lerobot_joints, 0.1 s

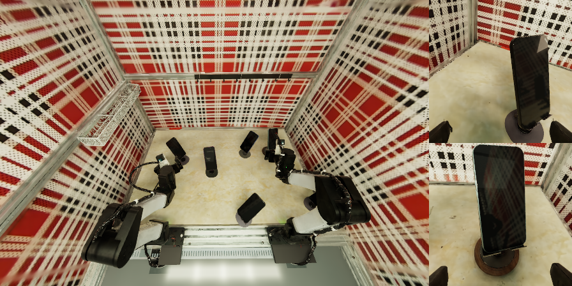R joints 0 92 35 35 8 -4, 436 -332 126, 91 -15 -37, -12 -99 12, 94. L joints -9 75 15 43 -27 -16, 352 324 141, 92 30 -25, 34 -93 15, 94. Camera -53 54 799, 63 0 -77, 0 -100 0
{"right_j1.pos": -0.3, "right_j2.pos": 92.2, "right_j3.pos": 34.6, "right_j4.pos": 35.2, "right_j5.pos": 8.4, "right_j6.pos": -4.1, "right_grip.pos": 100, "left_j1.pos": -9.3, "left_j2.pos": 74.6, "left_j3.pos": 15.3, "left_j4.pos": 43.4, "left_j5.pos": -26.6, "left_j6.pos": -16.3, "left_grip.pos": 100}

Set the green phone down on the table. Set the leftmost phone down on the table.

{"right_j1.pos": -3.8, "right_j2.pos": 94.5, "right_j3.pos": 51.9, "right_j4.pos": 8.3, "right_j5.pos": -0.1, "right_j6.pos": -8.2, "right_grip.pos": 100, "left_j1.pos": -13.6, "left_j2.pos": 74.5, "left_j3.pos": 26.7, "left_j4.pos": 16.6, "left_j5.pos": -35.0, "left_j6.pos": -29.8, "left_grip.pos": 100}
